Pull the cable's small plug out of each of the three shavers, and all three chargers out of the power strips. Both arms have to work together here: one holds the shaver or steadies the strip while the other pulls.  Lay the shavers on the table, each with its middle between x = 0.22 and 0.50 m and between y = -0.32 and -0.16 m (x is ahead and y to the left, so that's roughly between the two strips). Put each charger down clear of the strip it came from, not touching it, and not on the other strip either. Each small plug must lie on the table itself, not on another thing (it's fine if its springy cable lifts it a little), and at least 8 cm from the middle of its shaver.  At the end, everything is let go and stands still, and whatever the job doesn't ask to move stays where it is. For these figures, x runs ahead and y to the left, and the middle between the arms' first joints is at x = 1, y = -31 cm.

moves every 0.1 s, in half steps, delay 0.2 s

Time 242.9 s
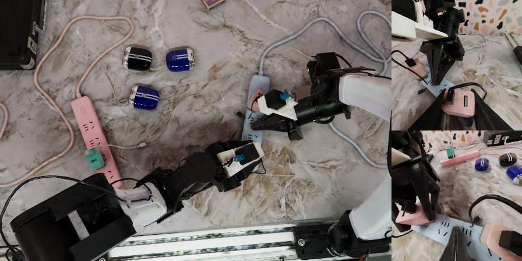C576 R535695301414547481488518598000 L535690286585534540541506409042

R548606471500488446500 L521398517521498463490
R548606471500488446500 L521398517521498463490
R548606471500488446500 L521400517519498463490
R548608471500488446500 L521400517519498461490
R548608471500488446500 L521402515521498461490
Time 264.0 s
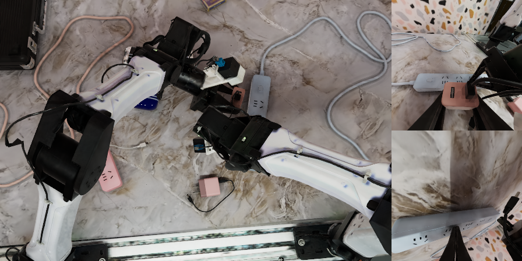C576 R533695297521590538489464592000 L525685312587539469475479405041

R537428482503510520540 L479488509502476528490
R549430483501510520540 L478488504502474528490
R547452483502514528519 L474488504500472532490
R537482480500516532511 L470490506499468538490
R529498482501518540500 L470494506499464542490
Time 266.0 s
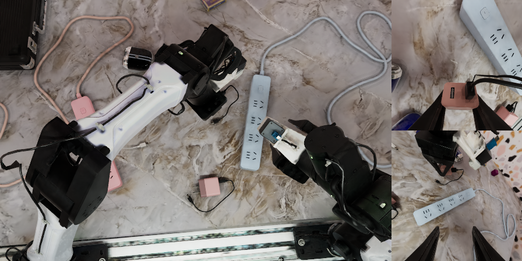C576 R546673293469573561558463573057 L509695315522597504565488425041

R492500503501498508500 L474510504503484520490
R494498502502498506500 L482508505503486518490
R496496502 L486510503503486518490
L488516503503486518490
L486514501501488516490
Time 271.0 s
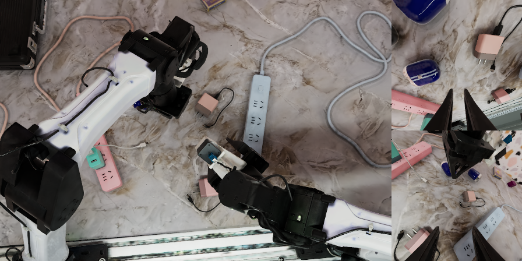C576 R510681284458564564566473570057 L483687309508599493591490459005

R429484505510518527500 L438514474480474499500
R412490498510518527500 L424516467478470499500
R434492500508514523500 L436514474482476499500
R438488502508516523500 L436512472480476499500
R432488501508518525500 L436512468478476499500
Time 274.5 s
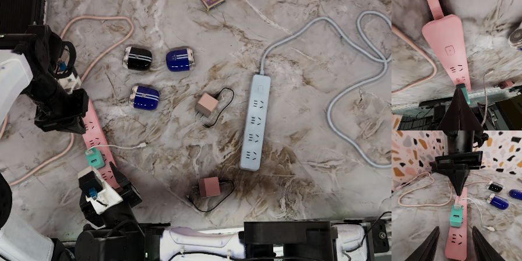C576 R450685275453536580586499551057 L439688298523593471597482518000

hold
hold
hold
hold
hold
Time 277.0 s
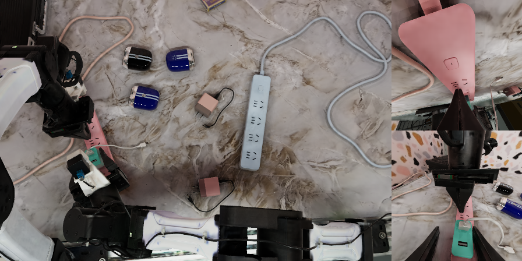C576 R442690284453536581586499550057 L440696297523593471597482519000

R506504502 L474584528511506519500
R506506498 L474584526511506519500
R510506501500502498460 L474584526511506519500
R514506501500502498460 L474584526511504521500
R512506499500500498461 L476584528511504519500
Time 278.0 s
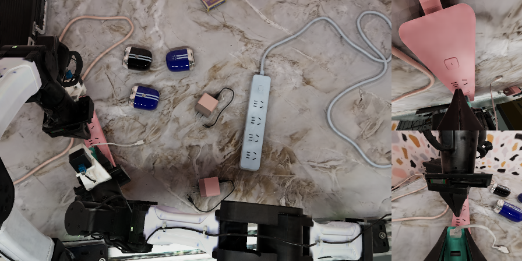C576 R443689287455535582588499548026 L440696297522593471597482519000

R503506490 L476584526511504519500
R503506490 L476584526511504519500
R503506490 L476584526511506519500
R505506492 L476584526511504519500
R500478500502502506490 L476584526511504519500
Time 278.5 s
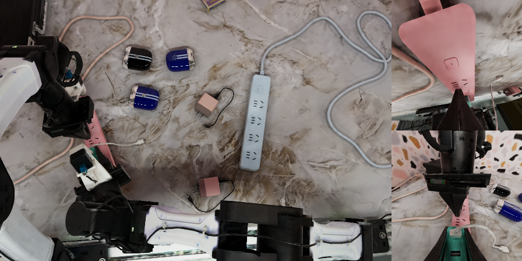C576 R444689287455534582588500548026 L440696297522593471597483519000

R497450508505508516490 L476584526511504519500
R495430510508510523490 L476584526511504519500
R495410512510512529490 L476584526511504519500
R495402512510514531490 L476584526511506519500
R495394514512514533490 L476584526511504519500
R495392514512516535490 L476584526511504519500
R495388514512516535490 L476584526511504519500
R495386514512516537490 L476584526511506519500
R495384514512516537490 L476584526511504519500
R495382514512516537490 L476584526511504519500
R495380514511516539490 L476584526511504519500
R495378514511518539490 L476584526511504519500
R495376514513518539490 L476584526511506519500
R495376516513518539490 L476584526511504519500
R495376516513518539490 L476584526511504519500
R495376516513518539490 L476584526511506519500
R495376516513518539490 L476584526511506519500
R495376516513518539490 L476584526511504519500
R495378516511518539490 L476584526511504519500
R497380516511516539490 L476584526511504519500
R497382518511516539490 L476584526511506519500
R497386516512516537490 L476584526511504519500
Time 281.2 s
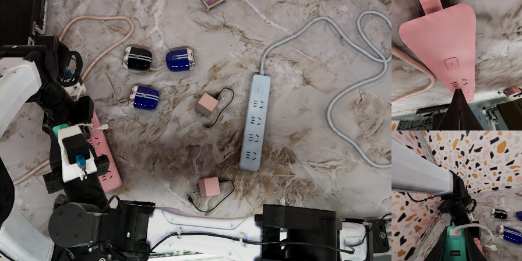C576 R443646290458505591585536538026 L440696297522593471597483519000

R489666487492486447490 L476584526511504519500
R493610489492490463490 L476584526511504519500
R495562492494492476490 L476584526511504519500
R498530494497496486490 L476584526511504519500
R500516496499498492490 L476584526511504519500
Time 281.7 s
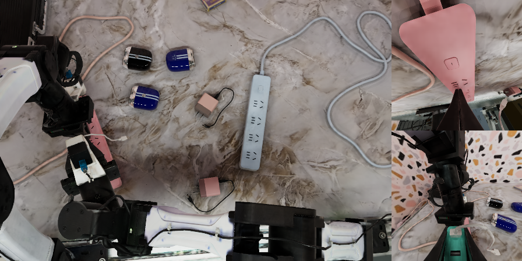C576 R442671289456519588590516541026 L440696297522593471597483519000

R500508498 L476584526511504519500
R500506500 L476584526511504519500
L476584526511504519500
L476584526511504519500
L476584526511504519500
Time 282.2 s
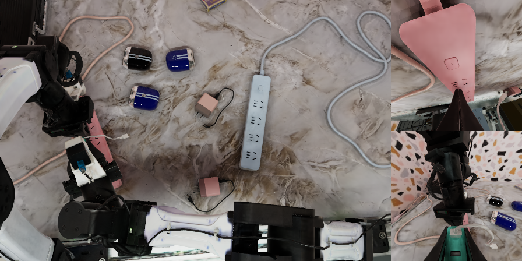C576 R443673289456521587590512542026 L440696297522593471597483519000

R500494500 L476584526511504519500
R500494500 L476584526511504519500
R500494500 L476584526511504519500
R500494500 L476584526511504519500
R500494500 L476584526511504519500
R508500497494500498490 L481564521507504515500
R517504491487498491490 L485544515505504510500
R529512484477494482490 L493522508502502506500
R540510477467490478490 L500500500500500500500
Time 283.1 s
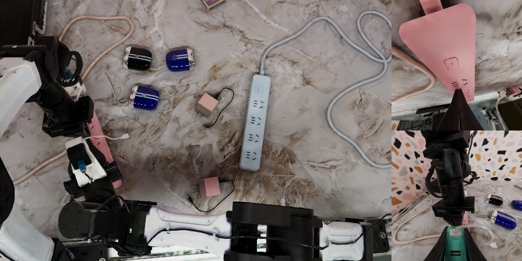C576 R443675289457524587590511542026 L440696297522593471597483519000

R548498471461488477490 L495480516506500502500
R554496468457488477490 L490460535514502503500
R558504470458488475490 L480436523524502506540
R558518474458490471490 L472420498528504508540
R552518479466492476490 L469422478526502508540
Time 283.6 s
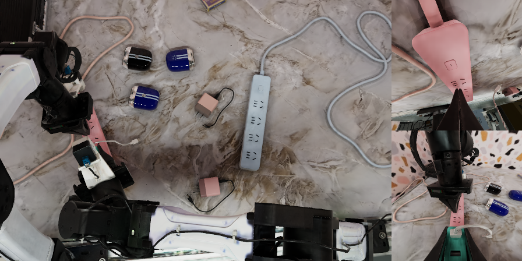C576 R449679284457547577589507546026 L439693301522594476597482517015

R549512481467492478490 L469422460524502508517
R544498479469492482490 L468432446522504507509
R541486481469492484490 L468442438520504507500
R541482481469494484490 L466438438522504507500
R542482479467494484490 L466436440524504508500
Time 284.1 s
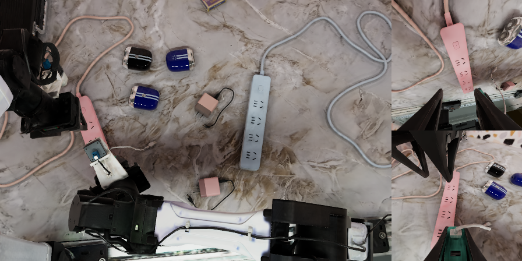C576 R458687280464569563587500549026 L435679294520598491597482514056

R540482479471494486490 L470444444521504509500
R546486475467492482490 L481466461514504507500
R550490473461490479490 L490486477506504506500
R554490470457490477490 L493500489
R558492468456488475490 L492502493
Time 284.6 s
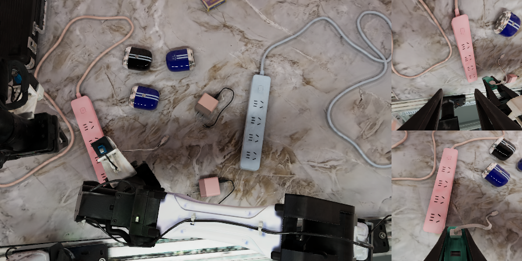C576 R465690277472583548585498553026 L430669286517599503598483511056

R563494464456486471490 L494502496
R563498460454484469490 L494502496
R563504460454484469490 L494500498
R563512460456484467490 L496498500
R554518466464486471490 L498496502
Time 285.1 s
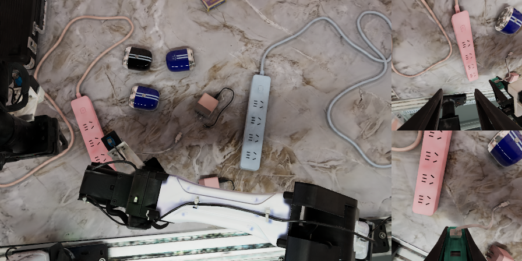C576 R472690273483596524582500557026 L430670285516599501598484511056

R546528471468488472490 L498496502
R538528476472490476490 L500496502
R531526482473490478490
R529520484477492482490
R527516486479492483490
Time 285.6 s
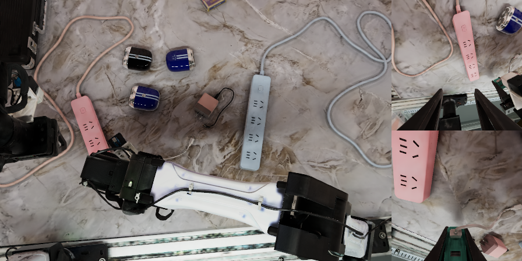C576 R477695269494600507579500561026 L430669285515599502598484510056

R523516488481494485490
R519516489481494485490
R521516489483494485490
R523508490487494487490
R523502490489496489490
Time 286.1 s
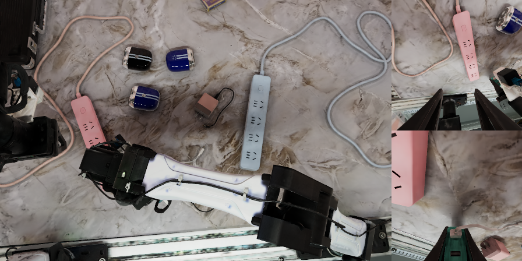C576 R478699269500600499578501563026 L430669285515599502598484510056

R523498490491496491490
R521496491493498491490
R519498493493498491529
R520498493493498491529
R516498495494498494525
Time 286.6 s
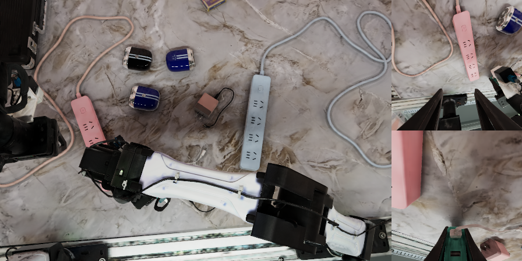C576 R478699268502600498577500564029 L430669285515599502598484510056

R512500497496500496500
R508502497
R504502498
hold
hold
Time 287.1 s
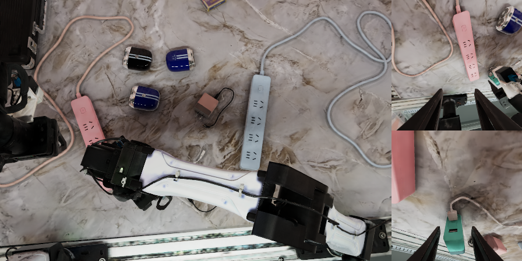C576 R480699268504600495577500564054 L430669285515599502598484510056

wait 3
R502474500
R502446500
R520414493
R535388488
R561390482
R574398479
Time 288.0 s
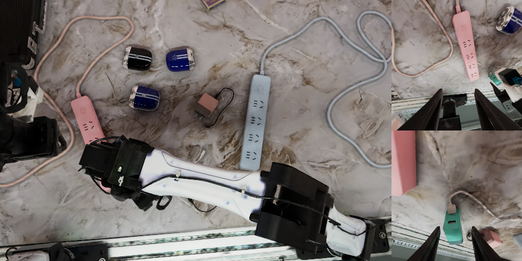C576 R483693267507600494577498564054 L430669285515599502598484510056

R578422477
R576438479
R572446479
R567446481
R547452487
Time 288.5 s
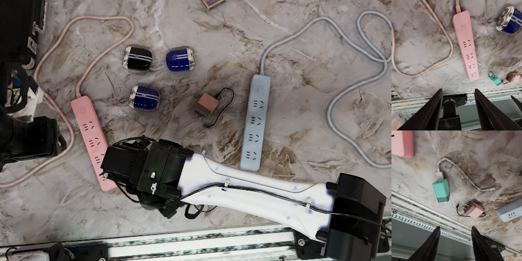C576 R497679263506600495577499564054 L430669285515599502598484510056

R539458491
R535466490
R535470490
R531468490
R525470492
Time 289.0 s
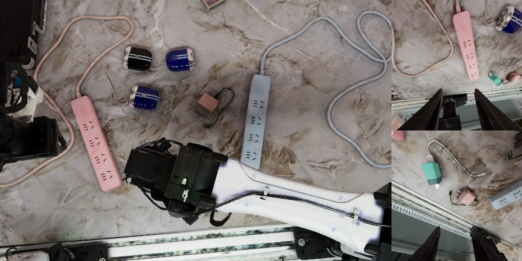C576 R505674261506600495577499564054 L430669285515599502598484510056

R522472494
R522474494
R520476493
R522476494
R518478495
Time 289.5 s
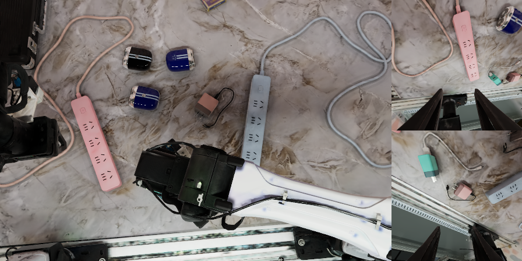C576 R509671260506600495577499564054 L430669285515599502598484510056

R512480497
R508482499
R506484498
R504484498
R504484498
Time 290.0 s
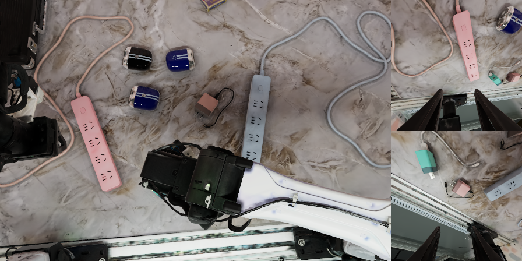C576 R511670259506600495577499564054 L430669285515599502598484510056

R504486498
R502492500
hold
hold
hold
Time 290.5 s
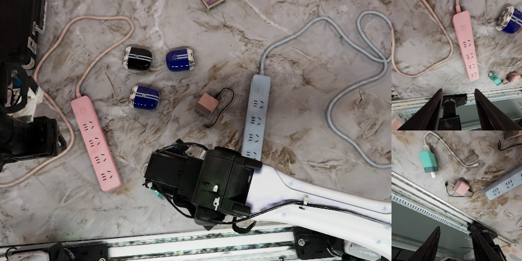C576 R511668259504600495577500564054 L430669285515599502598484510056

hold
hold
hold
hold
hold
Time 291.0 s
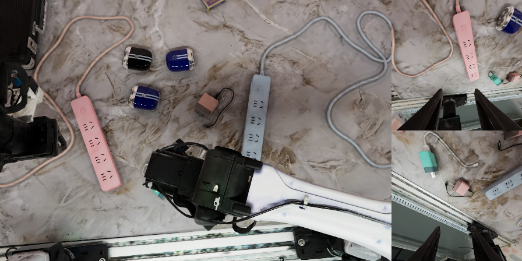C576 R511668259504600495577500564054 L430669285515599502598484510056

hold
hold
hold
hold
hold
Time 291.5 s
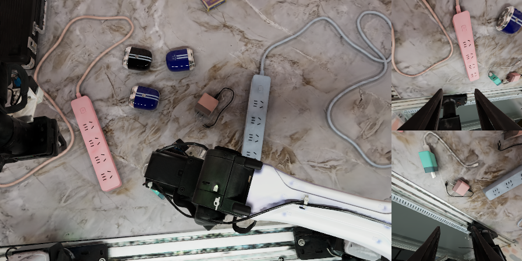C576 R511668259504600495577500564054 L430669285515599502598484510056

done
